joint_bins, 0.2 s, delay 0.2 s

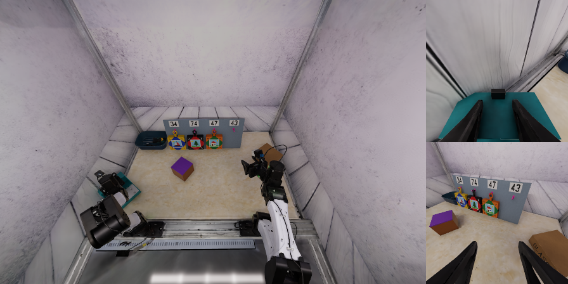R joints -9 41 31 -10 -34 -10, 286 -259 253, 87 41 -27, 42 -91 -1, 64. L joints 41 70 16 28 -12 -6, 231 553 115, 53 74 -42, 81 -59 -1, 46. Camera -142 -67 893, 66 0 -75, 0 -100 0

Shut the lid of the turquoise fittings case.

128 128 128 128 128 128 190 129 133 129 132 129 128 132
